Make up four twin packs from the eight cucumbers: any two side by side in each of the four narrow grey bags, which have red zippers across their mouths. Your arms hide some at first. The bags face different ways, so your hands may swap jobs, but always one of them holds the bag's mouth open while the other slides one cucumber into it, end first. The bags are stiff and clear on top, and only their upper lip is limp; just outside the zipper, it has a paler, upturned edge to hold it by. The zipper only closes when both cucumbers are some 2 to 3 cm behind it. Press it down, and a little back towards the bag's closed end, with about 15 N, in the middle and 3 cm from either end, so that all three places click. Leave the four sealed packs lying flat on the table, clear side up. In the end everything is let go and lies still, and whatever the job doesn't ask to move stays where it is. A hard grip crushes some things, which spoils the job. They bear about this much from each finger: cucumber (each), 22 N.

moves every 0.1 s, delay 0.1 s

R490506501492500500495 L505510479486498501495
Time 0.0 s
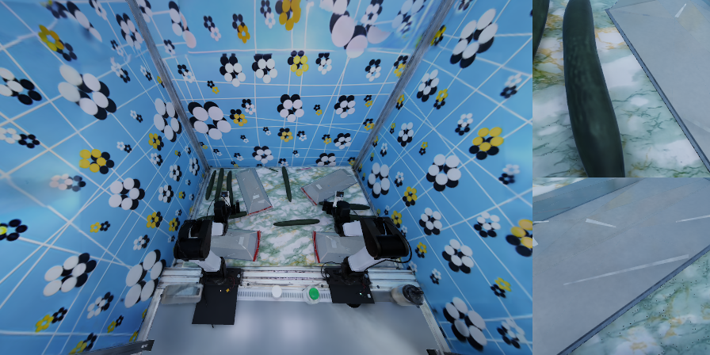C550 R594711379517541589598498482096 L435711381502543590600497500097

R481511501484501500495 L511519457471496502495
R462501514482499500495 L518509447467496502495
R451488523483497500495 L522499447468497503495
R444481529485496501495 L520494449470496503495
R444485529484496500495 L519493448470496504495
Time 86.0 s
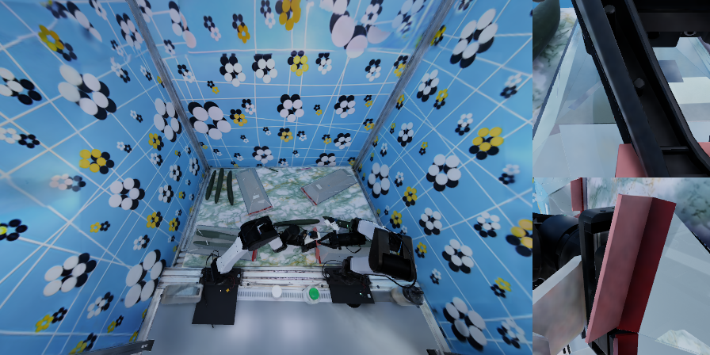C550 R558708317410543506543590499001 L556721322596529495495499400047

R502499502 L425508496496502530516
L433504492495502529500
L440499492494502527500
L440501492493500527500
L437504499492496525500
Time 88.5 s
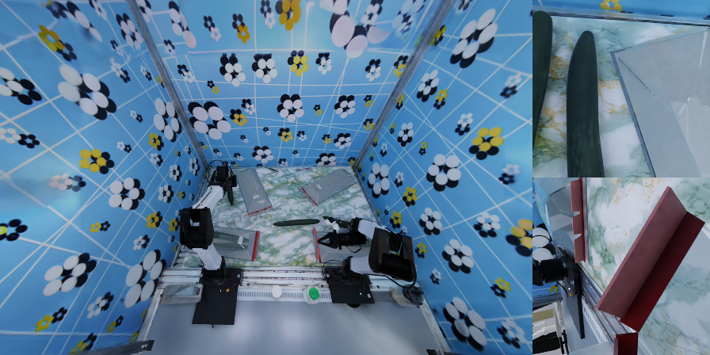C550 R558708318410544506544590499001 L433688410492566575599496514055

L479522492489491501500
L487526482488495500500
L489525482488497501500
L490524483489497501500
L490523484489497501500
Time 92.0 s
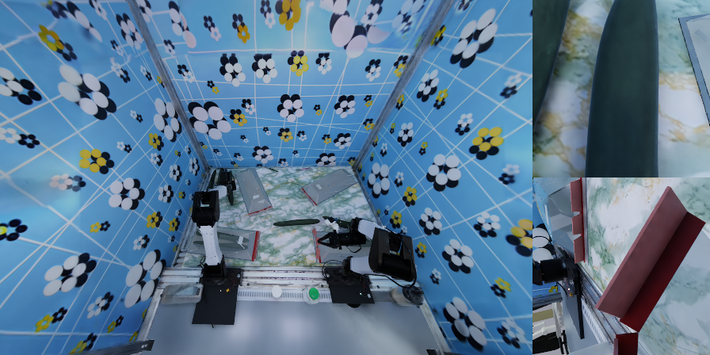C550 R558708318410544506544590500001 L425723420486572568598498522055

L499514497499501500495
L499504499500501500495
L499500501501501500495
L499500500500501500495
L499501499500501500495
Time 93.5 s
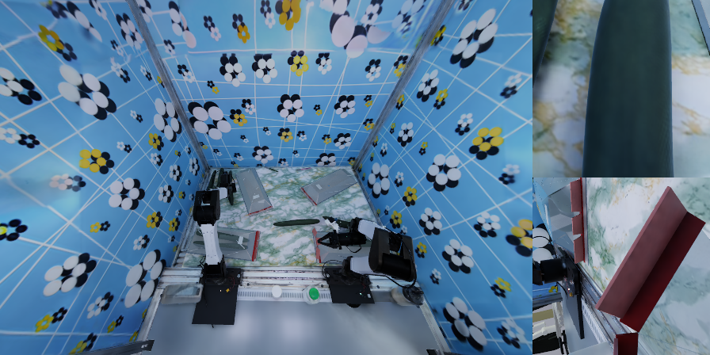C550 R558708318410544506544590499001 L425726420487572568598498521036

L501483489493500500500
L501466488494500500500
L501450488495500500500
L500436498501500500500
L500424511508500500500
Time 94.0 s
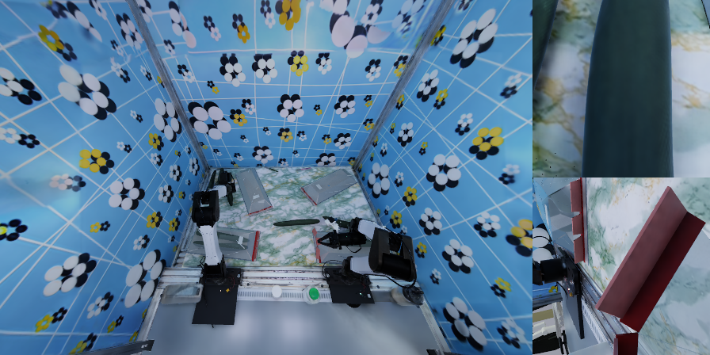C550 R558708318410544506544590499001 L425720415487579560598500521036

L500433515511500501500
L500447512511500501500
L500462508509500500500
L500470507508500500500
L499469508508499500500
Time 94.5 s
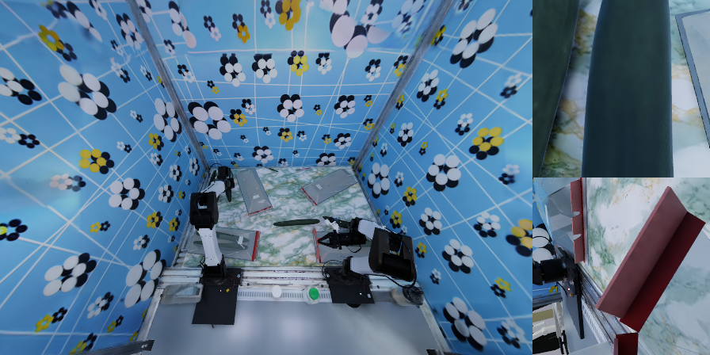C550 R558708318410544506544590499001 L425713417487578562598499521036

L499469509508499500500
L499470509508499500500
L499473508508499500500
L499481507506499500500
L499492505503500500500
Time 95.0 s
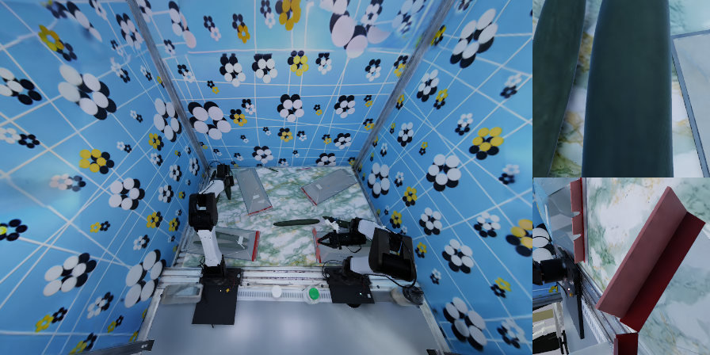C550 R558708318410544506544590499001 L425705418487574566598498521036

L499500504
L499504502
L500505501
L500505501
L500505500
L500505500
L500505500
L500505500
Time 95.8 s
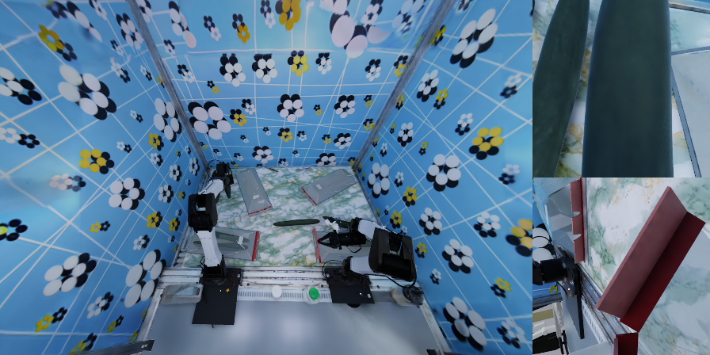C550 R558708318410544506544590499001 L425704419487572568598498521036

L500505500
L500505500
L500505500
L500504500
L501503500
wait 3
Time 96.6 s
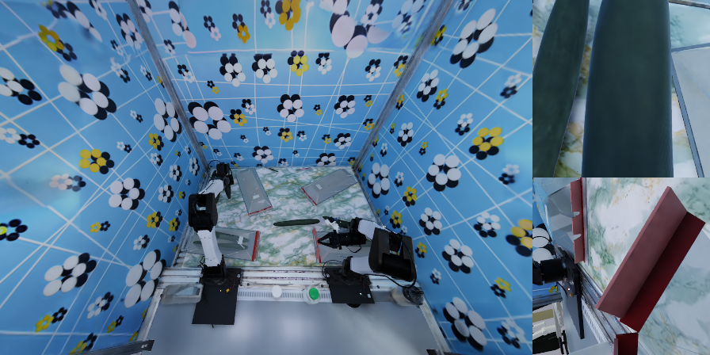C550 R558708318410544506544590499001 L425705419487573567598498520036

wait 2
L517499486500513501500
L534498472501525502500
L550500447499537503500
L559494430499543504500
L566485425501546503500
L568485424502547502500
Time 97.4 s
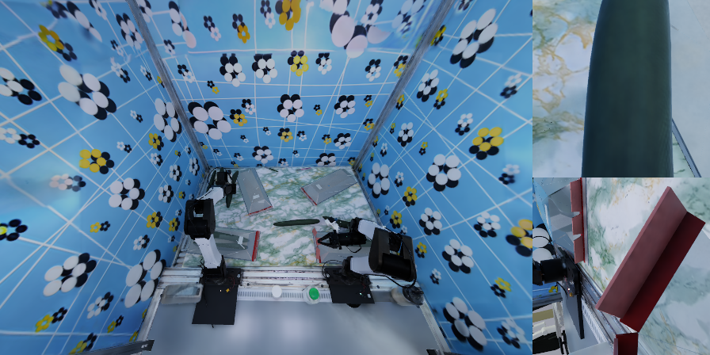C550 R558708318410544506544590499001 L439708400509577563599500485036

L565491422501546502500
L562500417498545502500
L561506413495544502500
L559507412494544502500
L558508411494543502500
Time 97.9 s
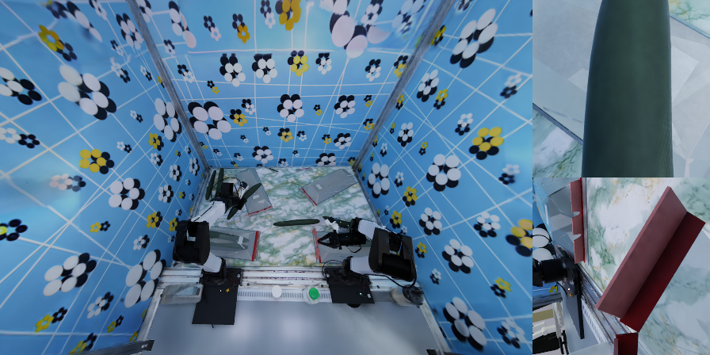C550 R558708318410544506544590499001 L462704374539577551577503437036

L556509411494543502500
L555511410494542502500
L552512411494541502500
L551511412494541502500
L549510413494540502500
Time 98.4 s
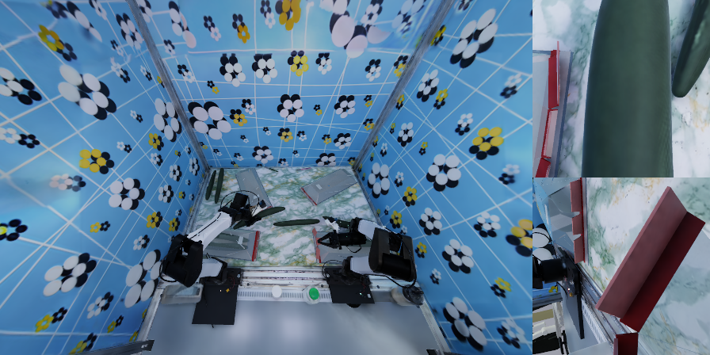C550 R558708318410544506544590499001 L486705346557579524534504406036

L550509419495538501500
L550509424497536500500
L541520445497525499500
L533532466497515499500
L527533482496506499500
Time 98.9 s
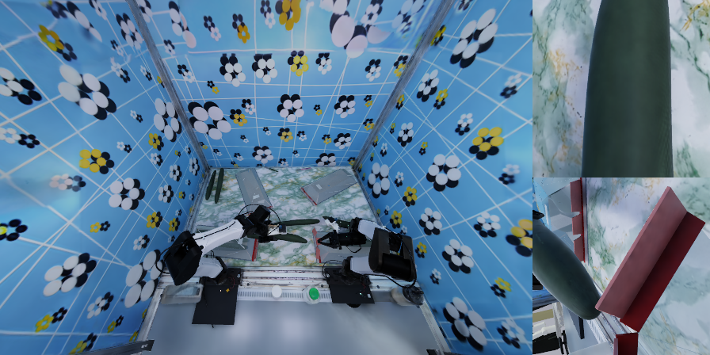C550 R558708318410544506544590499001 L508711322561579497491503400036

L524531487496501501500
L530520487496499500500
L535513487497499499500
L542505491498498497500
L547499494499498495500
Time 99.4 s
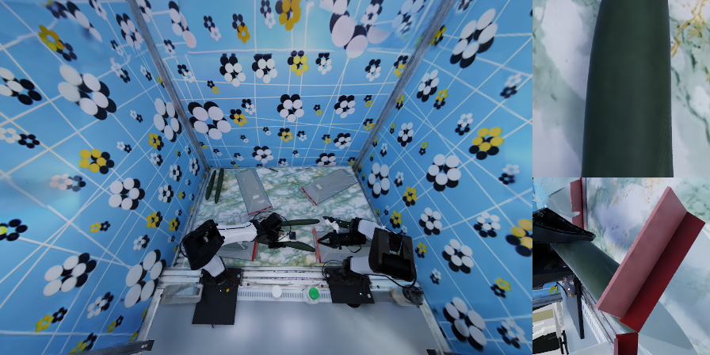C550 R558708318410544506544590499001 L521719319560580493489500401036

L549499494499498492500
L548501492498499491500
L545506490498499490500
L545508489498499489500
L541510488498500490500
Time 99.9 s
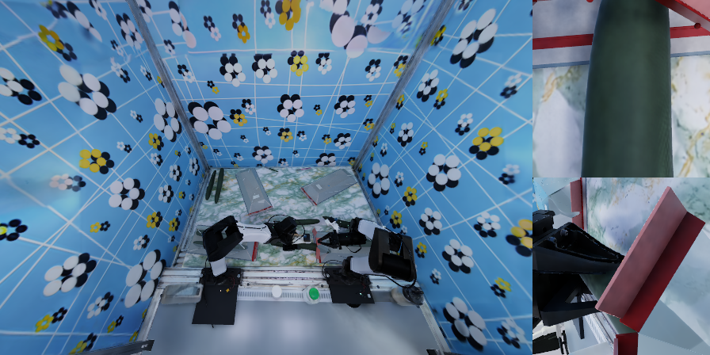C550 R558708318410544506544590499001 L540723316567574492489500401036

L539511487498500492500
L523508490498501496500
L509505492498501499500
L499504494498500501515
L497505494498500502515
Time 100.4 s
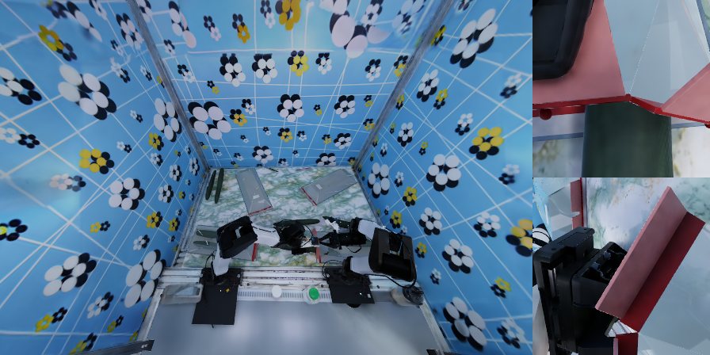C550 R558708318410544506544590499001 L547725314571570492489500401046

L497505494498501502510
L495507493498501502500
L494508493498501503500
L493509492498501503500
L476503490497501507500
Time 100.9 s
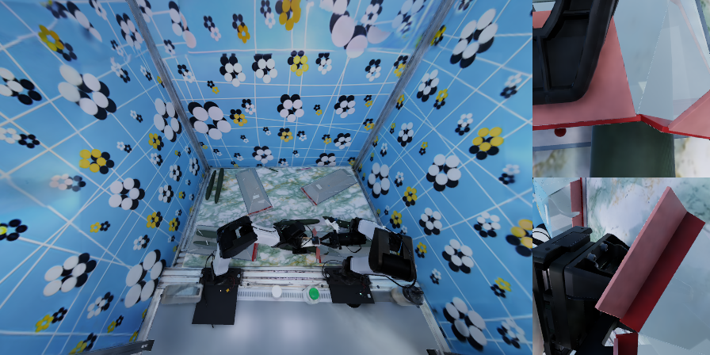C550 R558708318410544506544590499001 L548724315572569492489500401051

L458496489496502509500
L438484492497501508509
L429468496499501503509
L420474499500501500505
L416487498
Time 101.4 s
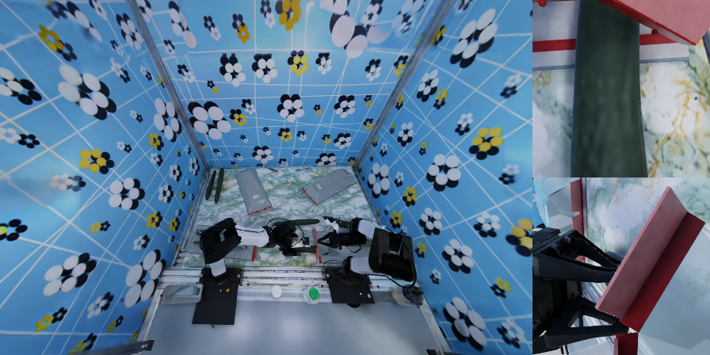C550 R558708318410544506544590499001 L529717313569572492491498400059

L412502494499503503500
L413507492498503503500
L428505497499501501500
L444502502500498500500
L467503497
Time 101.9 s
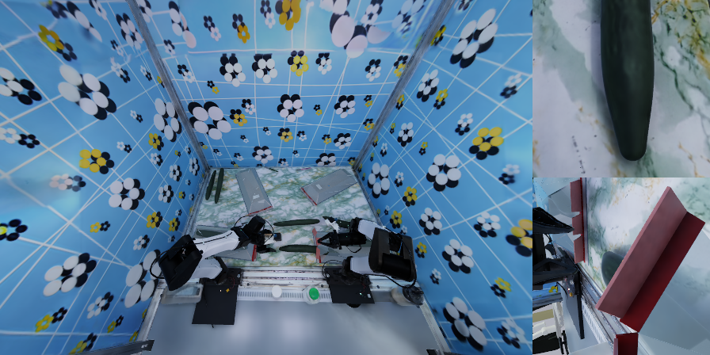C550 R558708318410544506544590499001 L497715318570571500499501400059

L482504491499503501500
L491505487498504501500
L493505488497504501500
L494505490497503501500
L494504490498502501500
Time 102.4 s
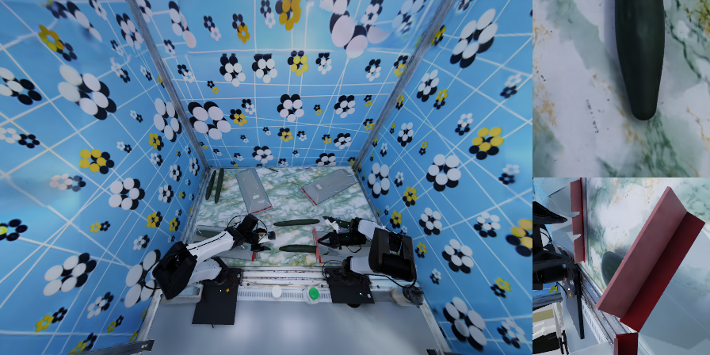C550 R558708318410544506544590499001 L495716317570572498497500400059

L495503492
L497502495
hold
hold
hold
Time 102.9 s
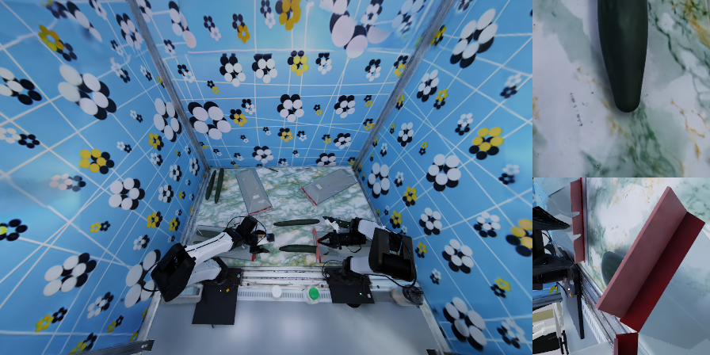C550 R558708318410544506544590499001 L494716315570572497496499400059

hold
L515501505501498498500
L530501510503495496500
L540505509503495496500
L544506510503495496500
L539506511504495496495
L536505512505496495495
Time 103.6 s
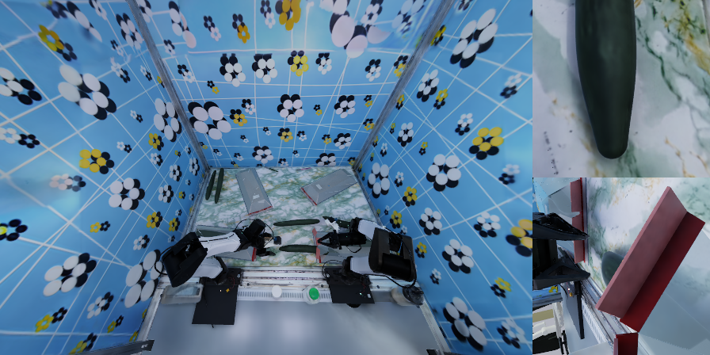C550 R558708318410544506544590499001 L504723312568573493494496400058

L528507512504497496495
L522511509503498498500
L516506509503497498495
L513499510503497498495
L507499508502497499495
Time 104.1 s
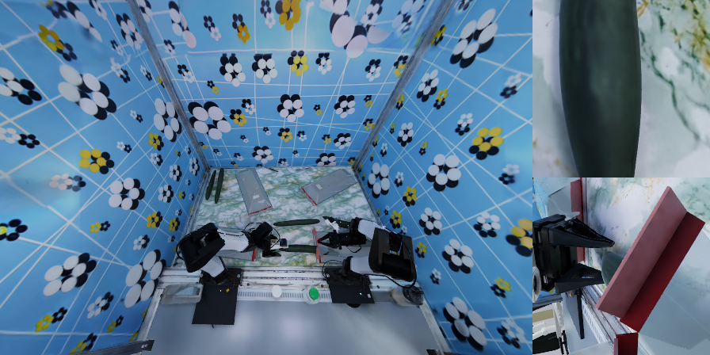C550 R558708318410544506544590499001 L510727313569572493494497400049

L506499507502497500495
L505499507502497500495
L505499507502497500495
L505499506502498500495
L504499505501498500495
